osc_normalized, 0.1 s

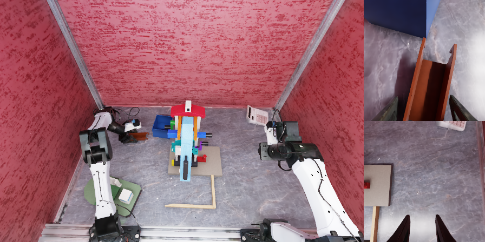R 288 -307 225, 52 0 -85, 0 -100 0, 33. L 495 313 22, 12 -63 -77, -98 -19 0, 67. Camera -122 37 898, 65 1 -76, 2 -100 1

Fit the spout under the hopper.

[0.000, 0.000, 0.000, 0.000, 0.000, 0.000, 0.32, 0.001, 0.009, 0.008, 0.003, -0.004, -0.001, -0.30]
